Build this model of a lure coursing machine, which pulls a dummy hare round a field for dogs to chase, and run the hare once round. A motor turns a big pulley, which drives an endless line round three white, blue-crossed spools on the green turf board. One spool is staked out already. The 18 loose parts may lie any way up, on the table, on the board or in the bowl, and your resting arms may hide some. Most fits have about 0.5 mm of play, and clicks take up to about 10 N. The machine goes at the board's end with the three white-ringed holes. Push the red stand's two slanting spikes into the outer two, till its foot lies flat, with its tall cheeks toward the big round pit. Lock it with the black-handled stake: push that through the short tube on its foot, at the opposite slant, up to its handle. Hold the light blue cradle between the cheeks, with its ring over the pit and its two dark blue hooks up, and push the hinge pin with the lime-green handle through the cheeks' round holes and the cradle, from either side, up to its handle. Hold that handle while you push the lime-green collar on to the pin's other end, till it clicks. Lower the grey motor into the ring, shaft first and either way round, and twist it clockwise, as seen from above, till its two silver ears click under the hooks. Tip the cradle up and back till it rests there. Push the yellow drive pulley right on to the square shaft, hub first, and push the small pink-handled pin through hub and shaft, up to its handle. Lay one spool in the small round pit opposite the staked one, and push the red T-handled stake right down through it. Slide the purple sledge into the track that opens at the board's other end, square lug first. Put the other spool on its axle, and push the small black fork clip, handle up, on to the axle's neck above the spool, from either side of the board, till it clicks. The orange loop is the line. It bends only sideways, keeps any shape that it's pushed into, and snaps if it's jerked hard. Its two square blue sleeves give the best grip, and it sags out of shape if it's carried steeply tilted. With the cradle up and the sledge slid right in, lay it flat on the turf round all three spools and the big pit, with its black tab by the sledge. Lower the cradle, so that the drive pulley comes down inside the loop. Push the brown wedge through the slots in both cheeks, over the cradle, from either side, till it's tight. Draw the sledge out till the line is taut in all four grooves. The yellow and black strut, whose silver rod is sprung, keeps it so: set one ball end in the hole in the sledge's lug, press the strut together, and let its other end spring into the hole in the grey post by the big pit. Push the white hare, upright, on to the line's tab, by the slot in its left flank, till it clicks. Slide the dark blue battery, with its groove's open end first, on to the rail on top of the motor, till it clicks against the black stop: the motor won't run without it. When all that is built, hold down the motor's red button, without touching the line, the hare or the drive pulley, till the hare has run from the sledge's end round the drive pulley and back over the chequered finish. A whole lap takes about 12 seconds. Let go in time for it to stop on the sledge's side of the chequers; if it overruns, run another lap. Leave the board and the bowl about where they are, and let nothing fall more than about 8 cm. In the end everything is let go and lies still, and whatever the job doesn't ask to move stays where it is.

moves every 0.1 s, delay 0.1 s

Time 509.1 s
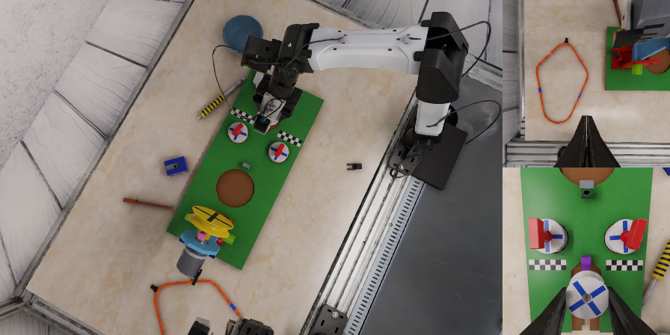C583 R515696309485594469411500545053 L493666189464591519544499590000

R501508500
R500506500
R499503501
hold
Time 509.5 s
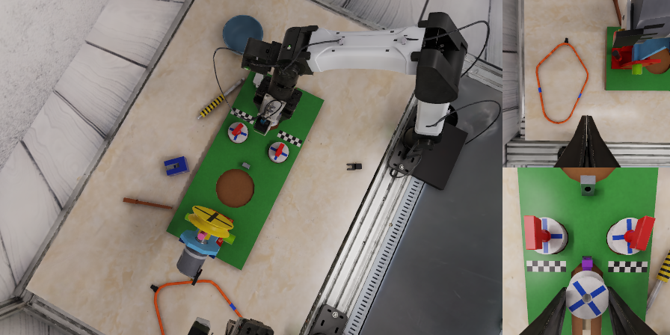C583 R515698309485594469411500545053 L493666189464591519544499590000

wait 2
R499505501
R498509501500500501490
R498512501
R498512501
R498509501
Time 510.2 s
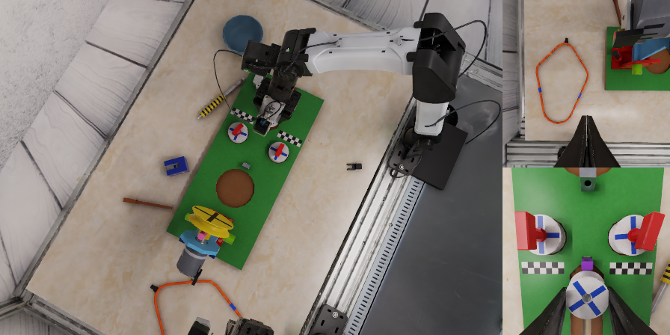C583 R515700309485594469411501545053 L493666189464591519544499590000

R499508501
R499508500
R500509500500500500490
R500506500
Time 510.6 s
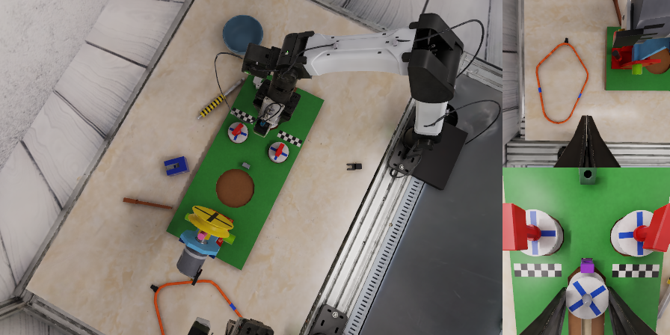C583 R515703309485594469411500545053 L493666189464591519544499590000

R500503500
hold
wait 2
R500499500
R500499500500500500518
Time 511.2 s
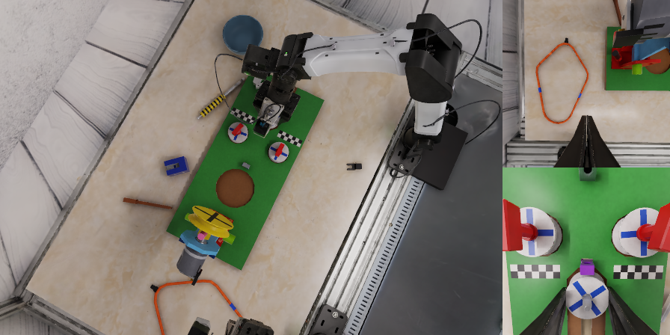C583 R515704309485594469411500545053 L493666189464591519544499590000

R500500500500500500518
R500499500500500500516
hold
hold
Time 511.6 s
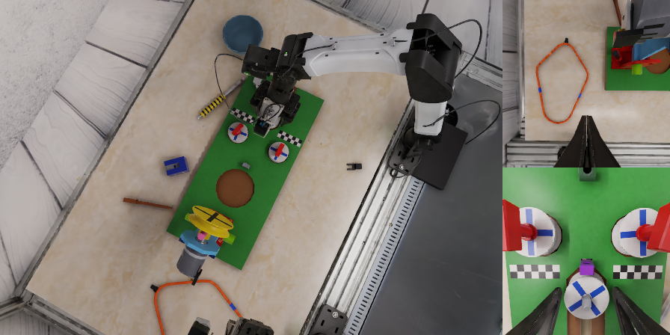C583 R515704309485594469411500545069 L493666189464591519544499590000

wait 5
R505485499500502497500
R510471498499504495500
R508469499500504495500
R511461496501508496500
R517455492503512496500
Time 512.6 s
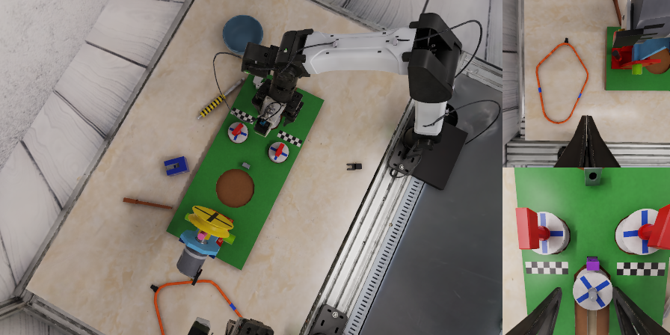C583 R517701308489594468412506546069 L493666189464591519544499590000

R519454491503513496500
R526458486504516495500
R533468483504519491500
R530480485504516491500
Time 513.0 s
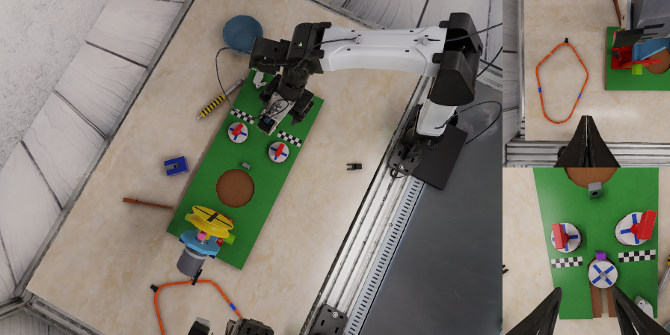C583 R522690306490595471418509557069 L493666189464591519544499590000

R534486484504518490472
R537490484505521491472
R532491487505518493485
R531489486506519494500
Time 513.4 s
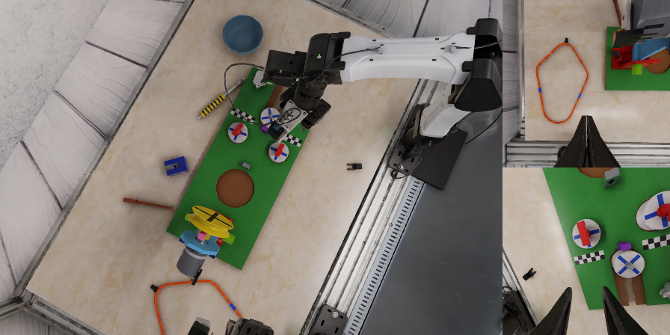C583 R533688300496597474429516569042 L493666189464591519544499590000

R531490486507521494500
R528494488506518495500
R530494487507520496500
R532495487508522496500
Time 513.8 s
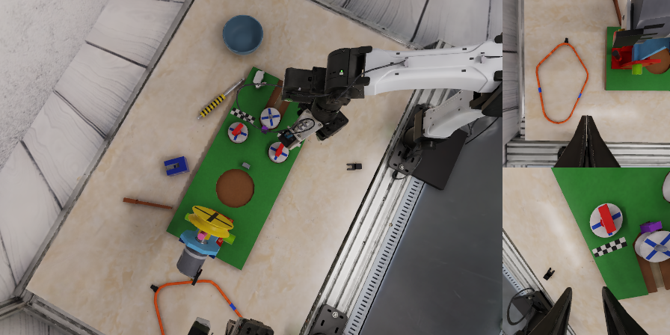C583 R543686295500598479442517580042 L493666189464591519544499590000

R527496489507519497500
R528496488508521498500
R530499487508523498500
R527500489507520499500
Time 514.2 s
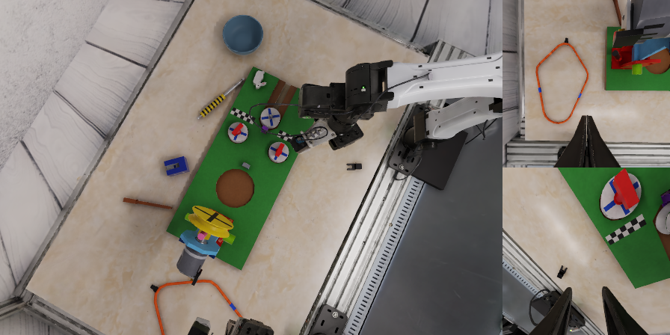C583 R553687290503599484457515589042 L493666189464591519544499590000

R527500488508522500500
R528501488509525501500
R525501489508521501500
R525502487507521503500
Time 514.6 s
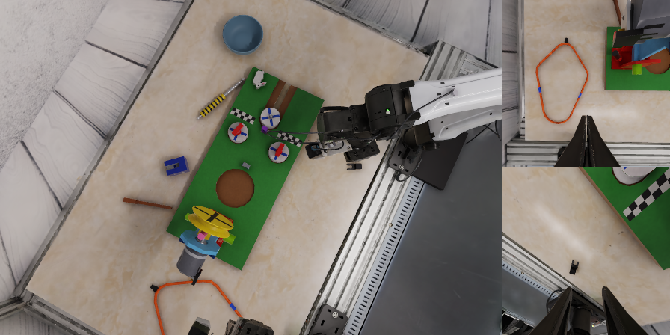C583 R563688284505599490473511596042 L493666189464591519544499590000

R523504487507521505500
R521506488506518504500
R515508491505516505500
R507510495504514506500
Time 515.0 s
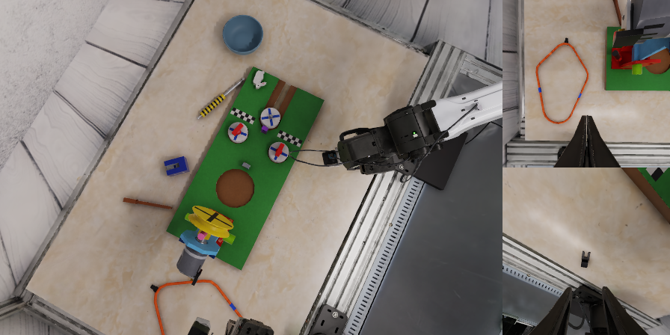C583 R573690279505600495487506599042 L493666189464591519544499590000

R506512497504511505500
R503510497503508506500
R498506498502506507500
R497505499502505506500
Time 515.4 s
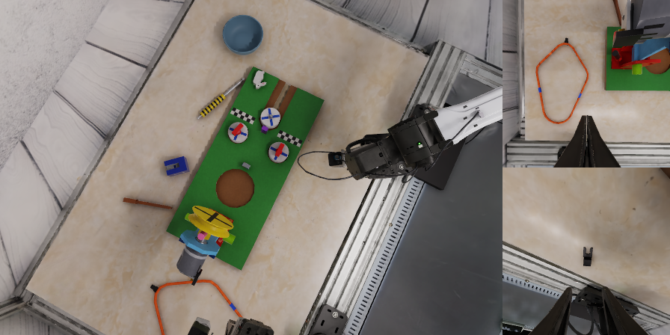C583 R577694277505600498495503600042 L493666189464591519544499590000

R495504500502504506500
R496505501502503505500
R497507502502502505500
R498507502502502505500
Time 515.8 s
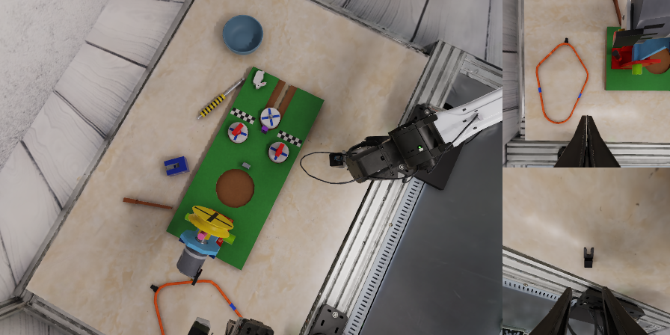C583 R578696277505600498498502600042 L493666189464591519544499590000

R497505501502501505500
R495502501501501505500
R493500501501501505500
R494499501501501505500
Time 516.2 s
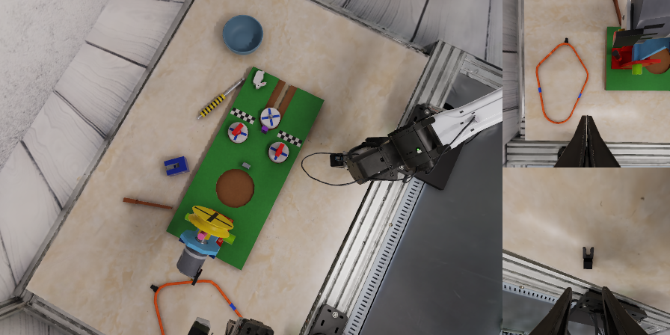C583 R579698277505600499498501600042 L493666189464591519544499590000

R495499502501501505500
R495499502501501505500
R495499502501501505500
R495498501501501504500
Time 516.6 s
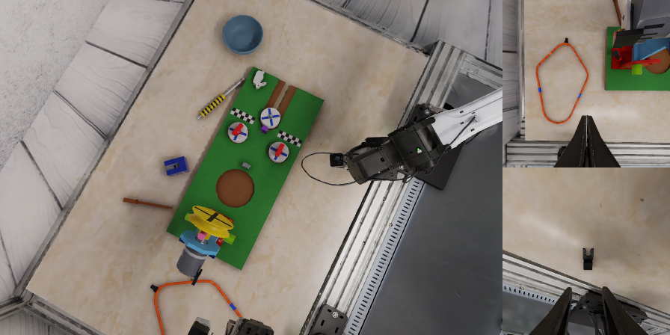C583 R579699277504600499498501600042 L493666189464591519544499590000

R496498501501501503500
R498499500
hold
hold
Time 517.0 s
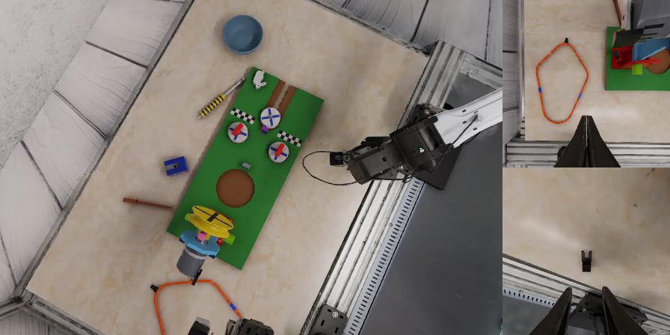C583 R578698277501600500499500600042 L493666189464591519544499590000

hold
hold
R497510499499500502500
R495518498499500503500
R494520498499500503500
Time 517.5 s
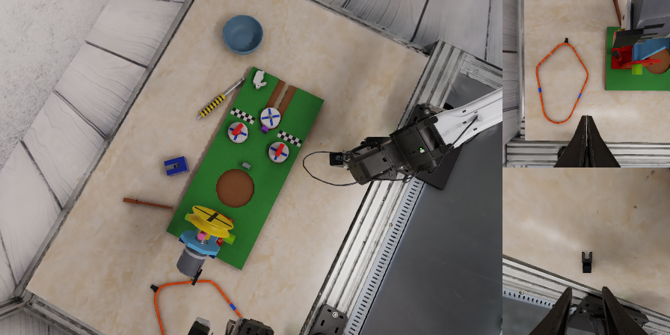C583 R578699277500600500500500600042 L493666189464591519544499590000

R494518498
R495516499
R498517500501500500500
R499515501
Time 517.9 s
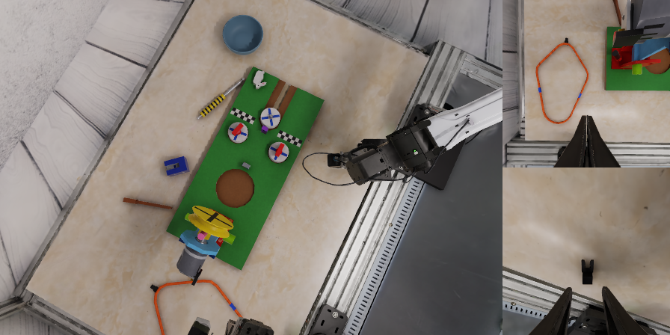C583 R577705277498600499500501600042 L493666189464591519544499590000

R499513500
R500511500
R501511501501500498500
R502512502
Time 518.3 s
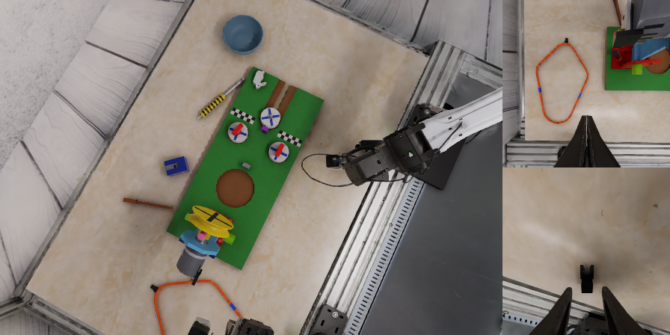C583 R577708277497600499500501600042 L493666189464591519544499590000

R502511502
R502507502
R501504501
R501504501
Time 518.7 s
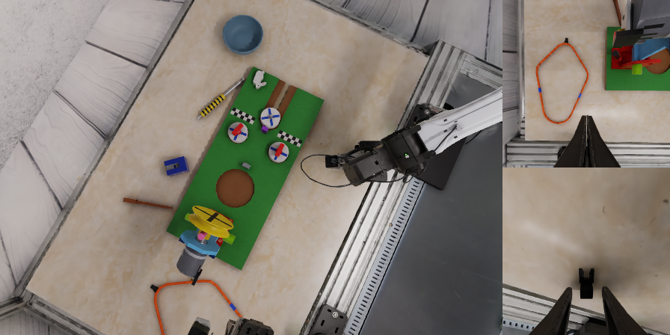C583 R577710277498600500500500600042 L493666189464591519544499590000

R502504501
R502504502
R502503502
R501502501
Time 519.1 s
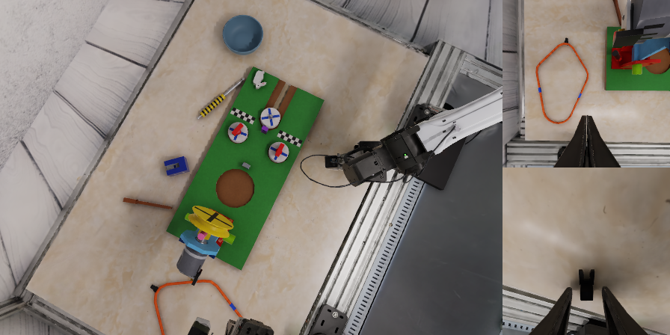C583 R577711277499600500500500600042 L493666189464591519544499590000

hold
hold
R500500500500500500460
R501500500500500500460
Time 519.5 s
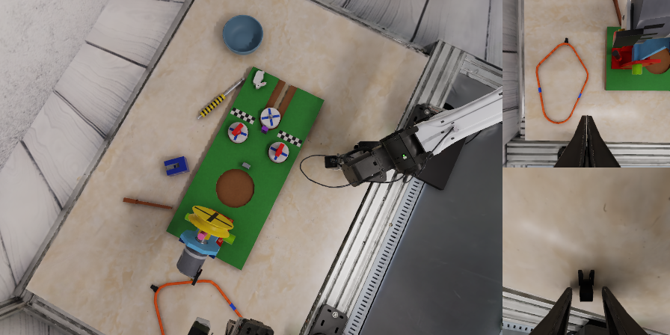C583 R577711277499600500500500600031 L493666189464591519544499590000

R500500500500500500481
R500500500500500500487
R500500500500500500487
R501500500500500500487
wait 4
R497487503500500498490
R494475506501501497490
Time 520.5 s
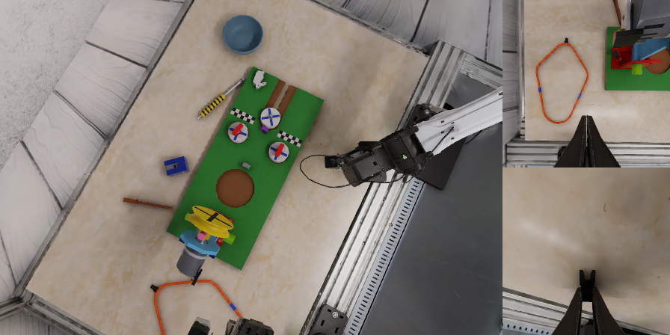C583 R577711277499600501500499600015 L493666189464591519544499590000

R477462511500504498490
R460455513499507501490
R456465517499509500490
R461477519500508498490
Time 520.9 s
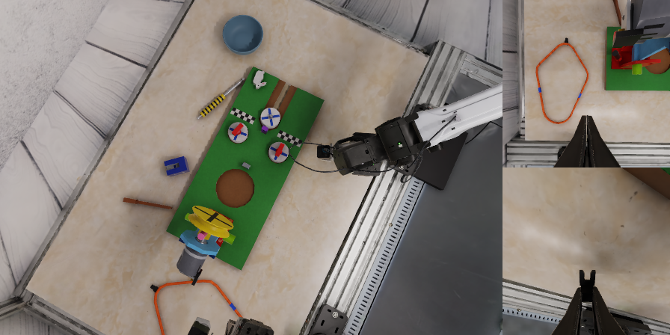C583 R568701281498600500508500600015 L493666189464591519544499590000

R468486518500507497490
R467488518499507498490
R462488518499507499490
R462489517499507500490
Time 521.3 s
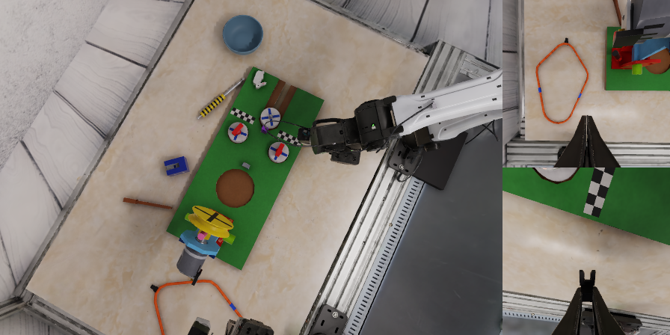C583 R557697288501600501520499598015 L493666189464591519544499590000

R461491517499507500490
R461492518499508500490
R461493518499508500490
R460496519499508500490
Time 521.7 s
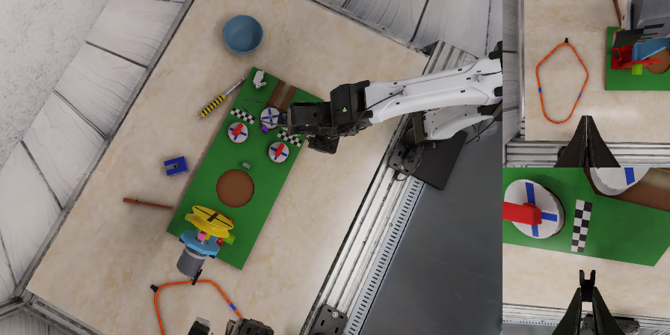C583 R545696294501600501529499596015 L493666189464591519544499590000

R462498518498508500490
R465499516498508500490
R475499511498505501490
R480501507498504501490
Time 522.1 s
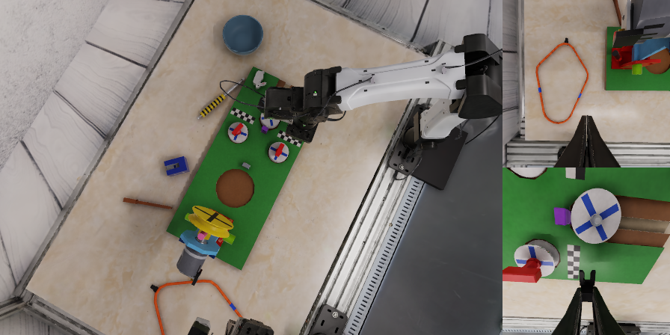C583 R534696300501600500537499593015 L493666189464591519544499590000

R483502506499504500490
R481503506499504501490
R482504506498504501490
R486502505498504501490
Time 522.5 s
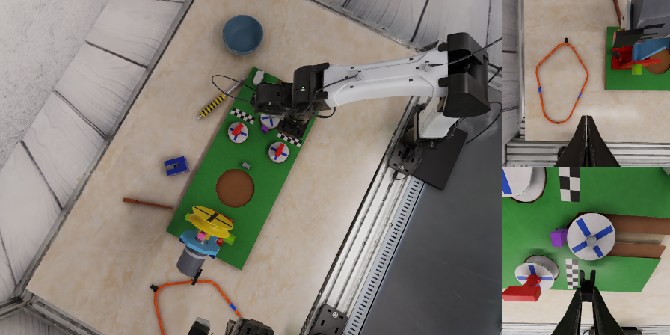C583 R530698303502600500540499592015 L493666189464591519544499590000

R485501504498504502490
R486502503499503502490
R486503503499503502490
R485504503499503501490
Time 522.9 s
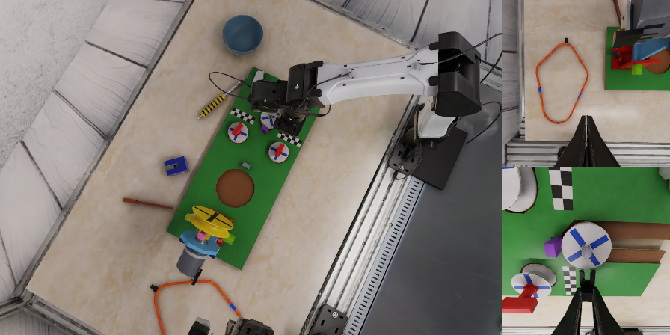C583 R528700305503600500542499591015 L493666189464591519544499590000

R485503503498503502490
R487501502498502502490
R490501501498502502490
R491500501
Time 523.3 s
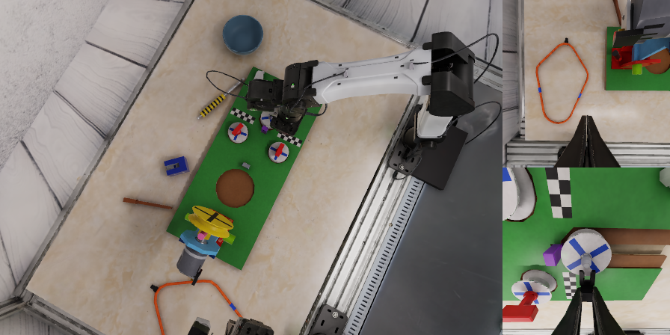C583 R527701305503600500543499590015 L493666189464591519544499590000

R491500501
R491500501
R491500501
R493500500
R496501499
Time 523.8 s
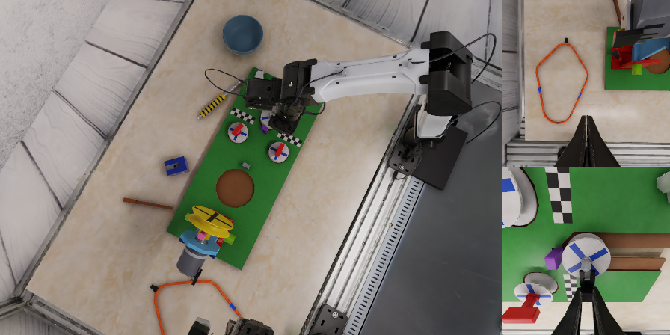C583 R525701306502600499544500590015 L493666189464591519544499590000

R498501499
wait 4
R498501500
R497501502
R497501502
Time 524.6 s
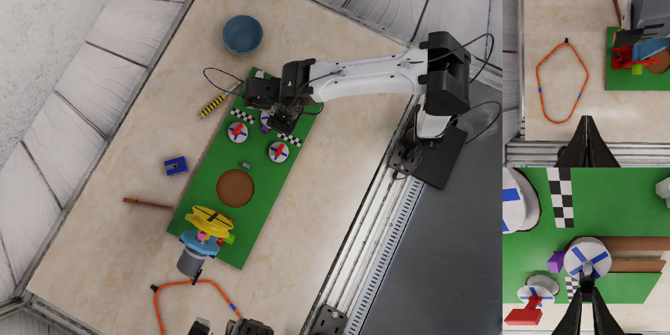C583 R524701306501600499545500589015 L493666189464591519544499590000

hold
hold
R502501500
R502501501
R502501501
R502501500
R502501500
R502501500
R502501500
R502501500
R502501500
hold
hold
R502501500
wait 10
R499501501
R497501502
R495501503
R493501504
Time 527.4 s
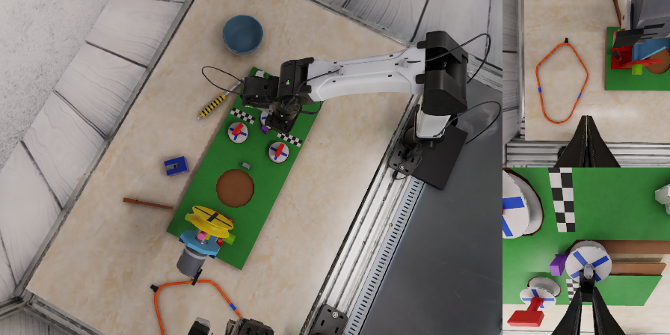C583 R523701306501600498545501589015 L493666189464591519544499590000

R489501505
R486501506501500502490
R483500507502500504490
R482500507502500506490
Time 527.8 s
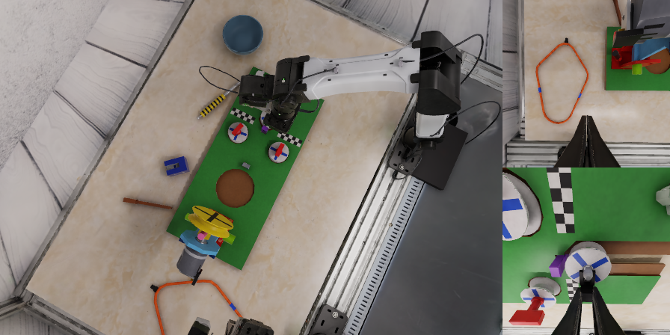C583 R523701306504600497545501589015 L493666189464591519544499590000

R480499508503500507490
R481500508503500507490
R478499509503501508490
R476498509503501509490
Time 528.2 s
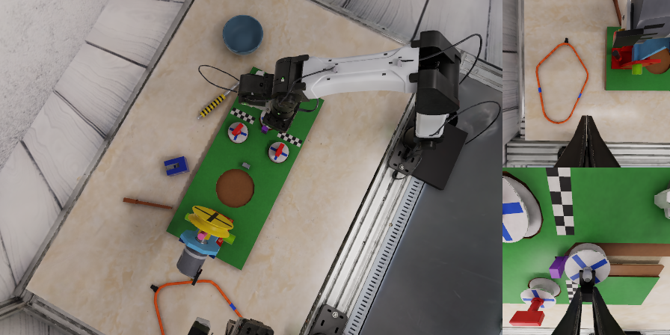C583 R522701307503600497545501590015 L493666189464591519544499590000

R475497509504501510490
R475497509504501510490
R475498509504501510490
R476497509504501510490
R476497509504501509490
R476497509504501509490
R478497508503500508490
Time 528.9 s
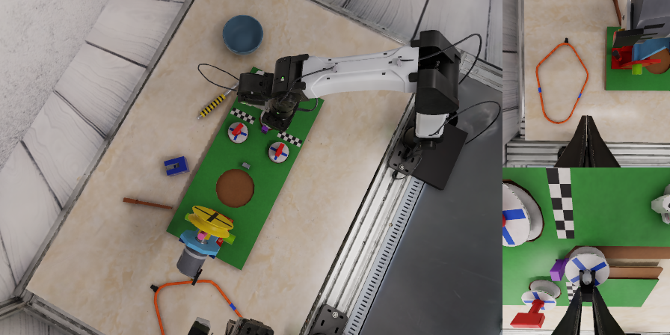C583 R521701307502600498545501589015 L493666189464591519544499590000

R482497506503500507490
R484497505503500507490
R484497505503500507490
R481496506503500508490
R478495507503501509490
R476494508504501511490
R475494508504501511490
R473493509504501512490
R470492511505501513490
R470492511505501513490
R470492511505501513490
R470492510505501513490
R470492510505501513490
R470492510505501513490
R470492510505501513490
R470492511505501513490
R470492511505501513490
R470492510505501513490
R474492508504501511490
R478493507503501510490
R481494505503501508490
R483495503502500507490
R486495502502500505490
R489496500501500504490
R489496500501500504490
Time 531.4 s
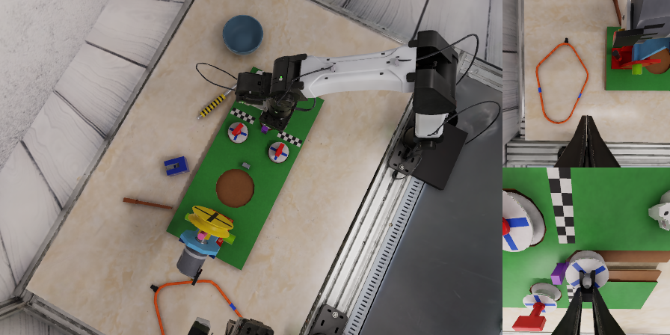C583 R520701308501600498545501589015 L493666189464591519544499590000

R492496499501500503490
R494497497501500502490
R495497497
R497498496500500501490
R500498495500500499490
R499498495
R499498496
R500498496
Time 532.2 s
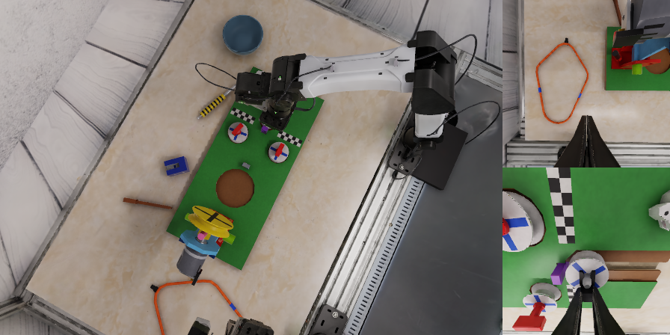C583 R520701308502600498545501589015 L493666189464591519544499590000

R500498496
R499498496
R500499496
R500499496
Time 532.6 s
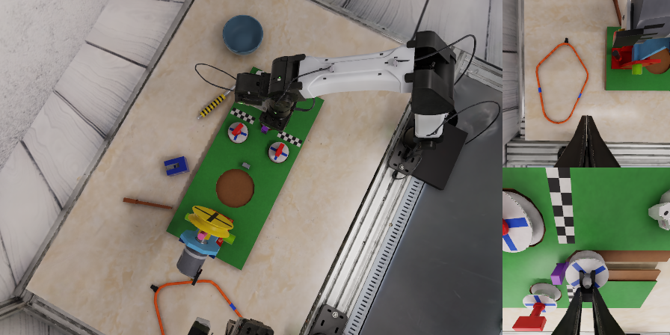C583 R520701308502600499545500589015 L493666189464591519544499590000

R500499496
R500499496
R500499497
R500499497
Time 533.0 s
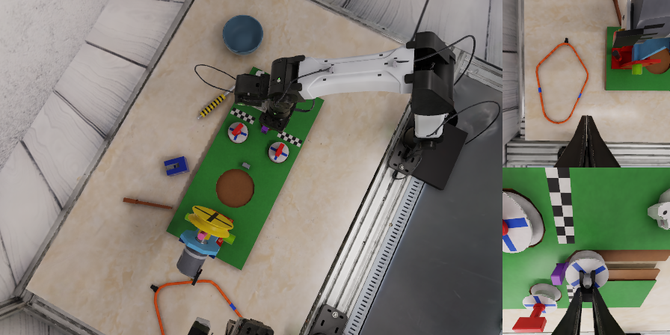C583 R520701308503600500545499589015 L493666189464591519544499590000

R500499498
R500499498
R500499498
R500499498
R500499498
R500499498
R500499498
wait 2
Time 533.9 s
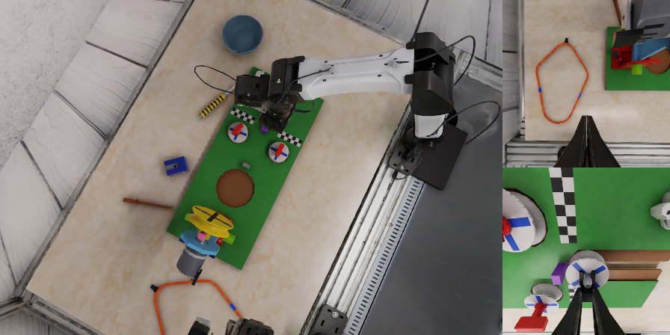C583 R520701307502600499545500589015 L493666189464591519544499590000

hold
R501499500500500500518
R500499500500500500518
R501499500500500500515
R503499503
R503499504
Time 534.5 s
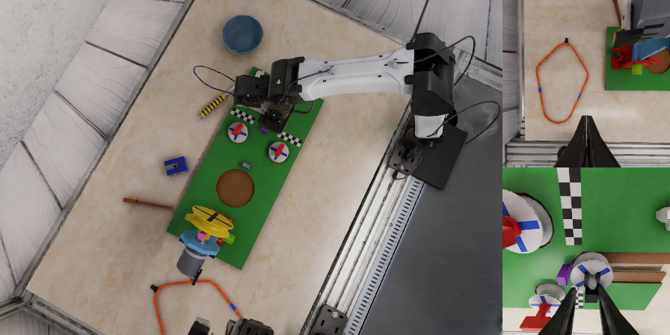C583 R519701306501600498545502589031 L493666189464591519544499590000

R503499504
R503499503
R503499503
R503499503
R502499502
R501499501
hold
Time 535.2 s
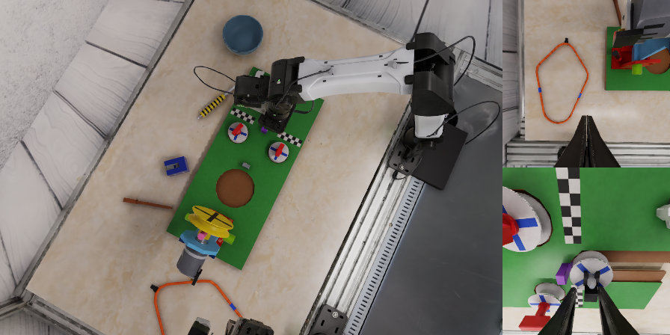C583 R519701306501600498545501589031 L493666189464591519544499590000

hold
hold
hold
hold
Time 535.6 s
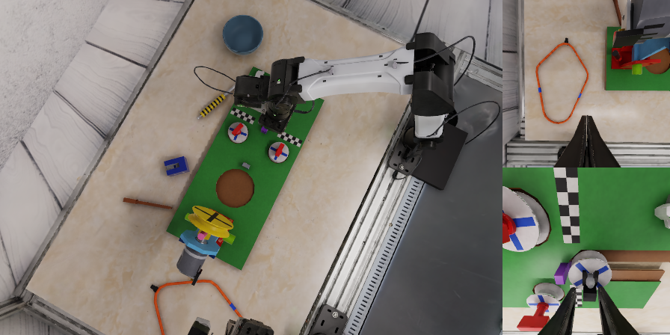C583 R519701307502600499545500589031 L493666189464591519544499590000

R504489503500501502500 L513500492498503498500
R507479505500501503500 L526500485495505496500
R510473506500501504500 L534500481494506495500
R516463509501502507500 L541503477493507494500
R522460511501503509500 L545507475492508492500
